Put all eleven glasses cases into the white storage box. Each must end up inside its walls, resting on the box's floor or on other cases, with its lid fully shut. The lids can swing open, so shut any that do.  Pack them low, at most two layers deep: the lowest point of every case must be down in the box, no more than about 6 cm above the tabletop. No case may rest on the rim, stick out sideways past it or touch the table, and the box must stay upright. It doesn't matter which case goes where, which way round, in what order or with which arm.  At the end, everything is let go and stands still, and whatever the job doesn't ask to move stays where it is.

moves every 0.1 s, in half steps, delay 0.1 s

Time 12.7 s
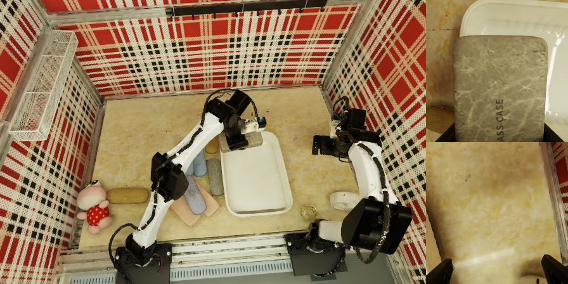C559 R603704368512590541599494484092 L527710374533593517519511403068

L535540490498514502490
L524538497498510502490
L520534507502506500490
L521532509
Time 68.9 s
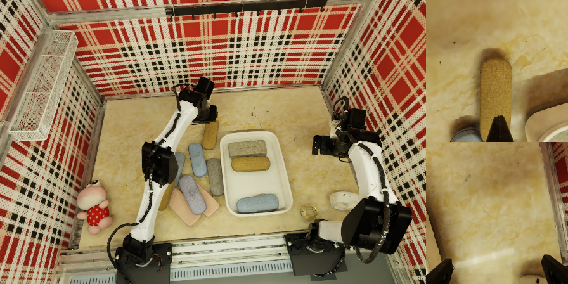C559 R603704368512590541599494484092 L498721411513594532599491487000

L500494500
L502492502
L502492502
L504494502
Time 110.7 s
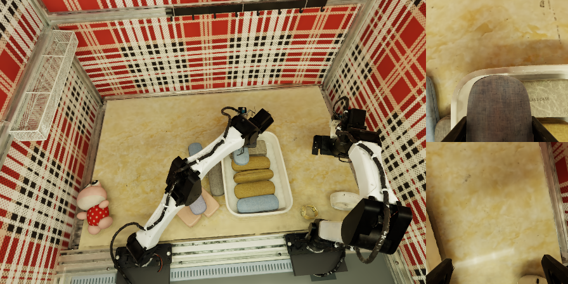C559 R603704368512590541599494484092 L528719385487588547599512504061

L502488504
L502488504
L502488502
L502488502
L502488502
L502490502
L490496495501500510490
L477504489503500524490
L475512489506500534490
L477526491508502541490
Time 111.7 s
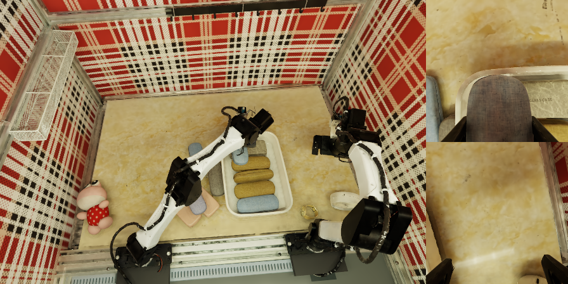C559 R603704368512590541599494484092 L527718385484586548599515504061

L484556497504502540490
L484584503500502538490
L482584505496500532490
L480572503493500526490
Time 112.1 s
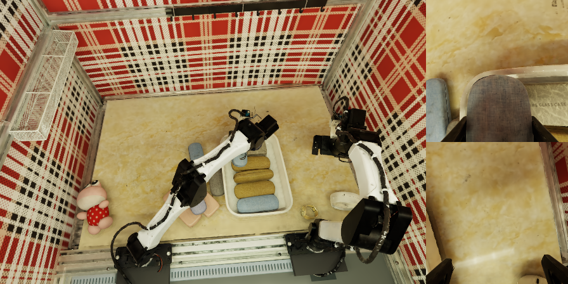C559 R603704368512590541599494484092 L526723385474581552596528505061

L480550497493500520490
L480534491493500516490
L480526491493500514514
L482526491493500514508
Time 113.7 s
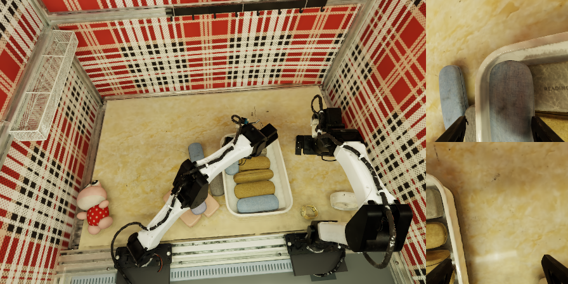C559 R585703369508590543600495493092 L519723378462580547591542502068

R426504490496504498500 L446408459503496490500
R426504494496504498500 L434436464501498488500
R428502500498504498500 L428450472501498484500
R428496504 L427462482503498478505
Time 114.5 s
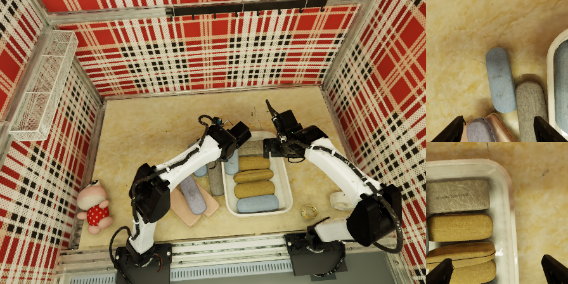C559 R557704367504591541600495500092 L494710367464582544592539504074

R424496504500504496500 L440480493502504474500
R424496504500502496500 L440480495504504474500
R426498504 L440482493504506474500
R428498504498502496500 L440484493504506474506
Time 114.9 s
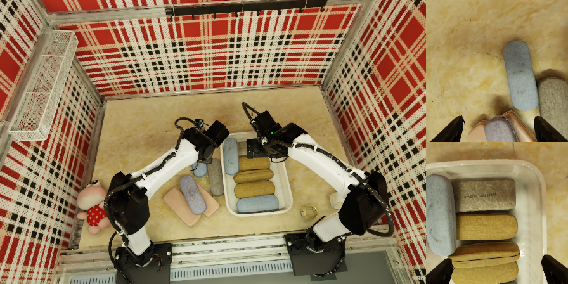C559 R542704367503591541600495504092 L480709364468585542594533505075

R426498504498502496500 L440484493504506474506
R426498504500502494500 L440484495504506474505
R424500502500500494500 L440484495503508476500
R426502502500500494500 L442484495503508476500
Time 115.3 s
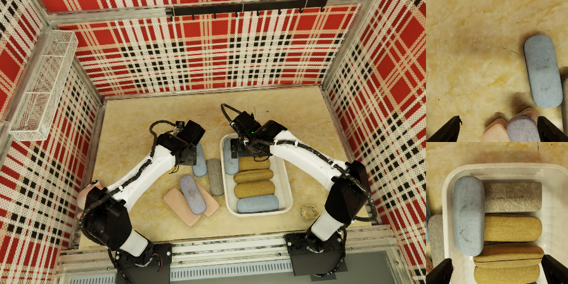C559 R528704368501591541600496507092 L466709362473587541596527506081

R428504502498500494500 L442486493503510476500
R428508502498500494500 L442486493503510476505
R428514502498500492500 L442486493505510476505
R428522500500500492500 L444484495505512478505
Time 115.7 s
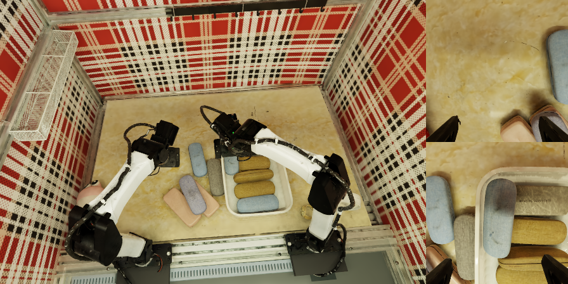C559 R513704368499591540599496510092 L452709359478590538598521508085

R430526500500500492500 L446486495505512478500
R432532500500498492500 L446486497507514478500
R432534502500498492500 L446486495507514478500
R432540502500498492500 L446484497509516479500
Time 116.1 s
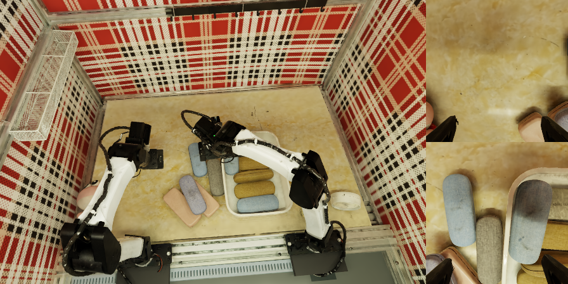C559 R499708368498592540599496513092 L439709356483592536599514509089

R432544502500498492500 L446482499509516479500
R460534500500500492500 L472484500509516482500
R466532500500502492500 L502484504511516487500
R472528502500502492500 L521484509511516489500
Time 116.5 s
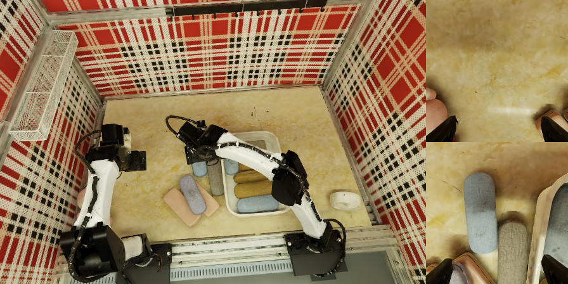C559 R488713368498592539599496516092 L427708355488593535599509510089

R464528506502500494500 L523484509511514491500
R476528501500500492500 L520484509511510491500
R490534499501502490500 L518484509511508491500
R498532504500502492500 L516484509510506493500
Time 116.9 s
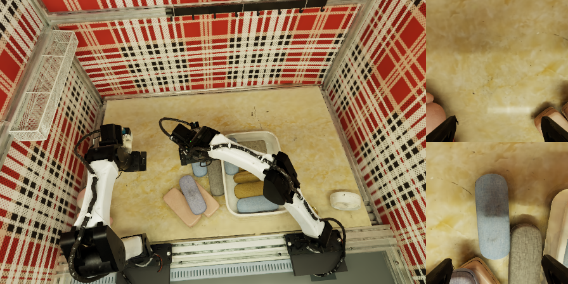C559 R482716369497592539598496517092 L429708355492593536600507506089

R502532508500502492500 L510488509508504496500
R499532510502502492500 L506492508506502498500
R497534512502502494500 L500498506
R495532512502502494500 L498500504
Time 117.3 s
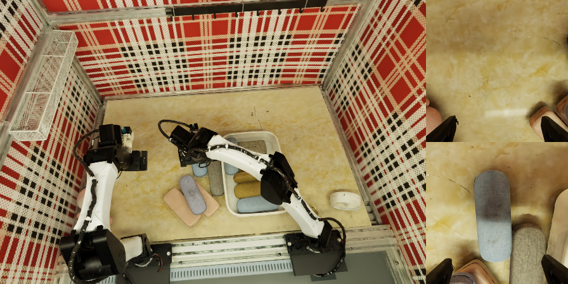C559 R482719368498592538598495517092 L430706355495592539600504504089

R495530514
R495530514
R495522512
R497516510
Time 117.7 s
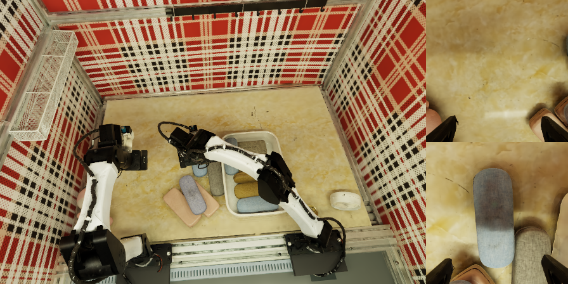C559 R481722369499593538598494517092 L431706356495591540600504503089

R497510510
R499508510
R499508510
R499508510
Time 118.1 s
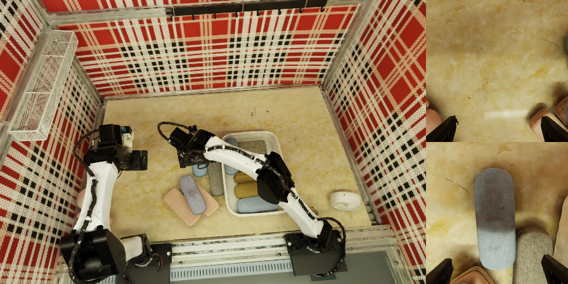C559 R481723369499593538598494517092 L431706356495592540600504503089

R502510508
R504508504
R504504502
hold
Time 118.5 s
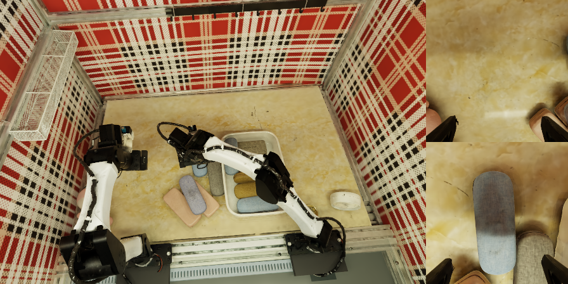C559 R481724370500592539598493517092 L431706356495592540600504503089

hold
hold
hold
R497514522500498500500
R493524546500494500500
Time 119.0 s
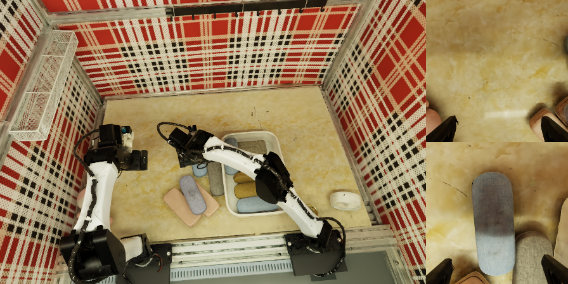C559 R481724370501592540598492517092 L431706356495592540600504503089

R487540557500492500494
R486548561500492500494
R490556539498492502495
R487560519498492502500
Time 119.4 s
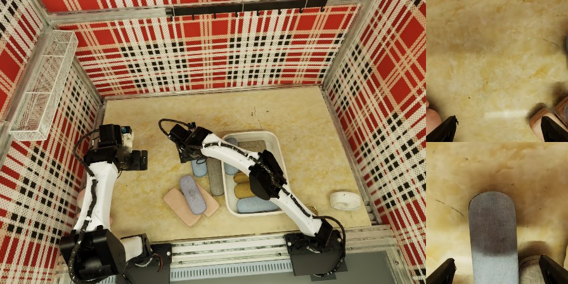C559 R480731379501591540598491517087 L431706356495592540600504503089

R488552497498492504500
R491550487498492504500
R495536486496494504489
R490510491498494506489
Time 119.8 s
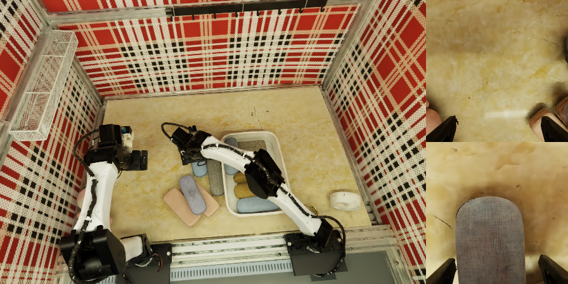C559 R480740380503592540598489518084 L431706356495592540600504503089

R482486497501496510494
R486486495500496506500
R490488493498496506500
R492488492498496504500
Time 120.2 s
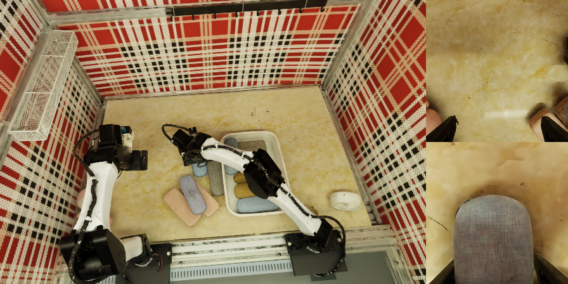C559 R480742380501592540598491518076 L431706356495592540600504503089

R492488492498496504488
R494486494500496504488
R496488496500496502493
R498486498
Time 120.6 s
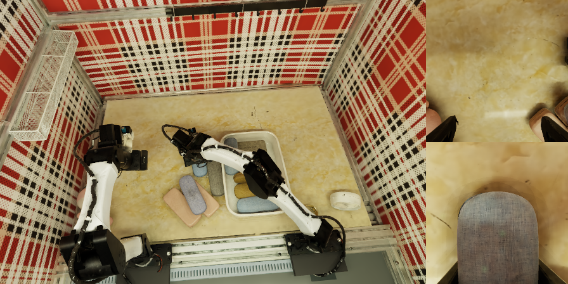C559 R479742379500592539598492520064 L431706356495592540600504503089

R498484500
R498484500
R500484500502500502460
R500486500500502500460
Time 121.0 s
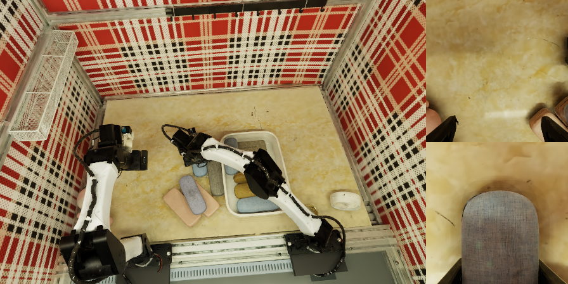C559 R479741379499592539598492521063 L431706356495592540600504503089

R502464500500502500460
R502436502500502500460
R498416504502502502460
R500408504
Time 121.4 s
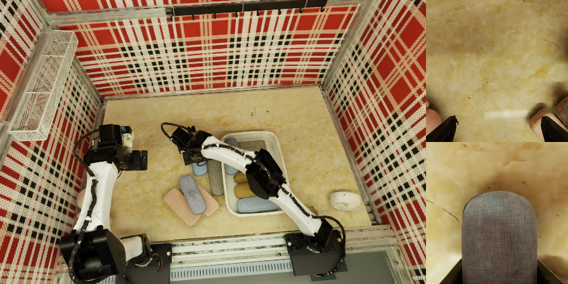C559 R478735379498592539598493521061 L431706356495592540600504503089

R506418498
R512426495500502498490
R512464495
R516508493495502490490
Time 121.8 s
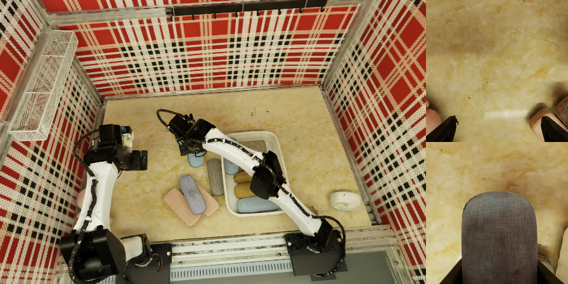C559 R476718380493590543598498521061 L431706356495592540600504503089

R514524493495502490490
R508524498496502492490
R504524502498502494490
R504524502498502494490
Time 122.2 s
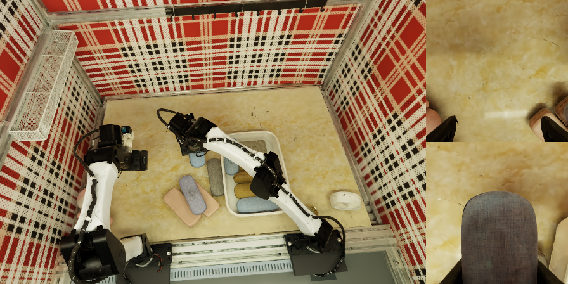C559 R478717379495591541598496521061 L431706356495592540600504503089

R500524504
R500524504
R502520504
R504510502
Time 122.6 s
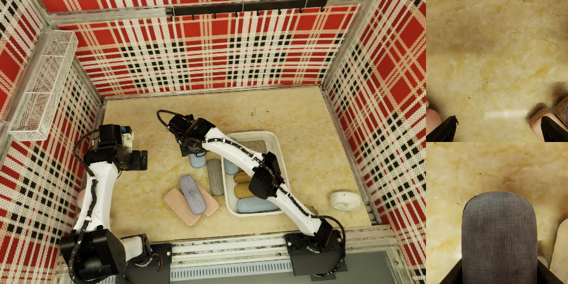C559 R478719379496592540598495521061 L431706356495592540600504503089

hold
hold
hold
R524488501
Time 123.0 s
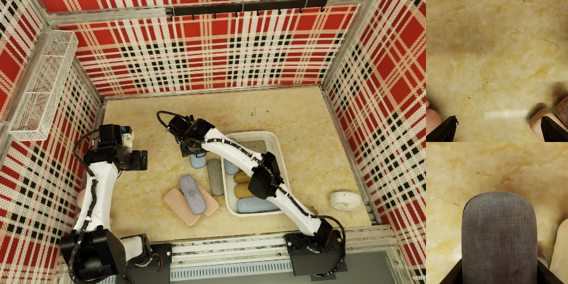C559 R478720379497591540598493521061 L431706356495592540600504503089

R548476501498502500490
R568456504498504504490
R565414516503504514490
R563396524507504520490
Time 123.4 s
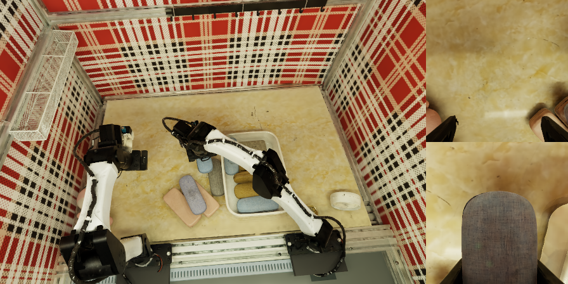C559 R487724377506593535597487520061 L431706356495592540600504503089

R561404520507502518490
R564426510503498514490
R566442504499498512490
R570452502499498510490
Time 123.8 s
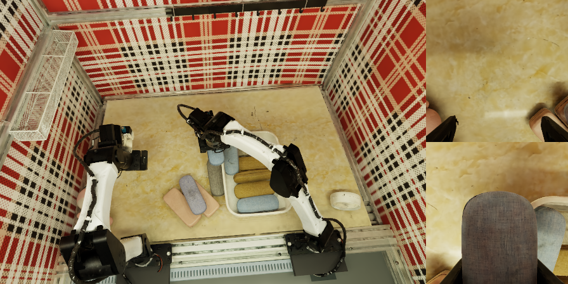C559 R499714380503593537598490516061 L431706356495592540600504503089

R570450504499498512490
R570452504501498512490
R570452506501498514490
R572460504501496512490
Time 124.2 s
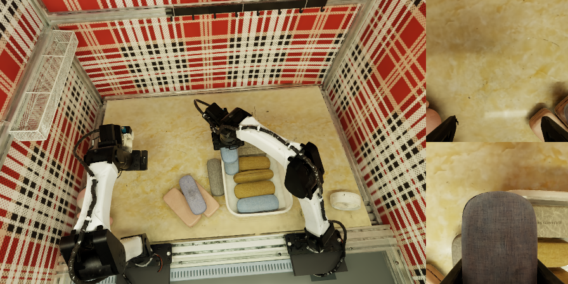C559 R512711380504594535599491513061 L431706356495592540600504503089

R572466504501496512490
R572472504501496512490
R570474504501496512490
R568476504501496512490
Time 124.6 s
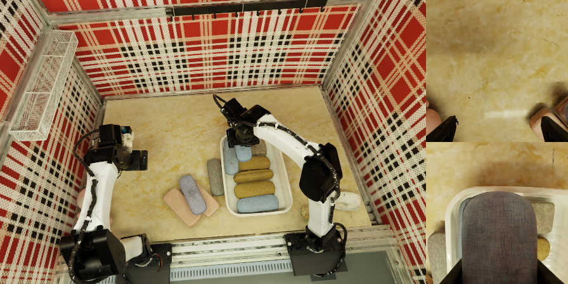C559 R525709381504594532599492511061 L431706356495592540600504503089

R566478502503496512490
R542478500503494512490
R536482500503494512490
R528484504505494512490
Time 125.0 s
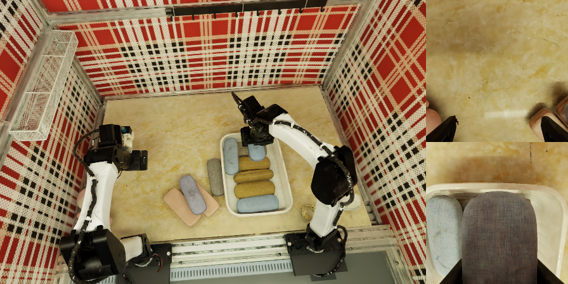C559 R537710381504595531599493509061 L431706356495592540600504503089

R532490500503494510490
R526486502503496510490
R516486503506494506490
R510490503508494502490
